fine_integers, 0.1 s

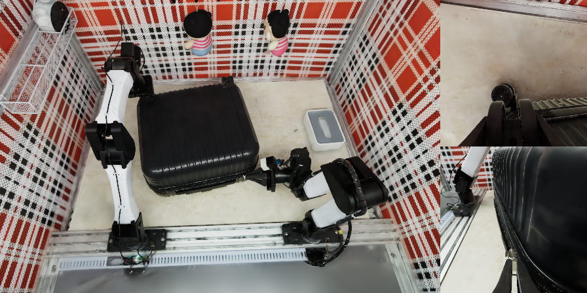R 188 -96 104, 7 99 -12, 100 -8 -3, 8. L 527 294 185, 41 3 -91, 12 -99 2, 45. Camera -166 17 930, 50 -1 -86, -4 -100 -1
18842,-9571,10386,-13734,-12364,-11775,770,52680,29407,18502,-30633,-1851,-6578,4497

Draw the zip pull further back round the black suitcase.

21923,-10208,10753,-14368,-11891,-12587,0,52291,29010,18507,-30601,-128,-6330,84
